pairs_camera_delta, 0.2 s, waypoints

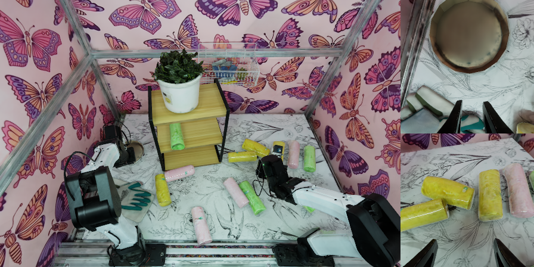R 307 138 879, 19 -24 95, 97 18 -15, 68. L -335 125 906, -11 31 94, 95 -24 19, 24. Camera 867, -1 -64 -77

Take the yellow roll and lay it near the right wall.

R: position x=-16 y=+27 z=-17 rotation rx=-0.8 ry=+0.5 rz=-0.8 | L: rotation rx=+0.0 ry=+0.1 rz=+0.0 grip=+1
